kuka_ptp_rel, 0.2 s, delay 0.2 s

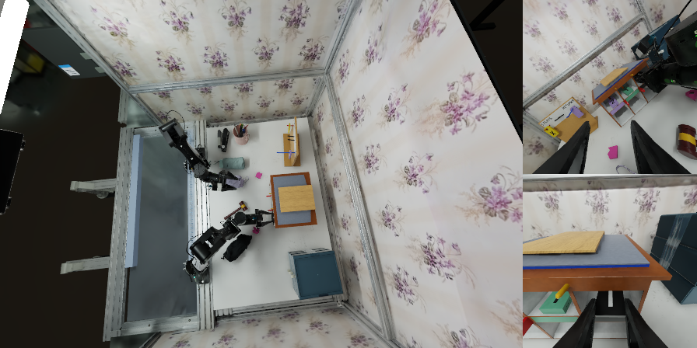R joints 40 116 40 71 42 6, 412 -96 128, 100 -3 -6, -3 -100 -3, 34. L joints -61 72 6 70 -39 37, 235 96 196, 93 -37 5, -28 -77 -57, 52. Camera 352 -168 1279, 3 27 -96, 99 -11 0

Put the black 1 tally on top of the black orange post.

R: PTP_REL {A1 -0.45, A2 0.39, A3 0.85, A4 -0.41, A5 -0.42, A6 -0.05}
R: GRIP(22.3)
L: GRIP(51.6)
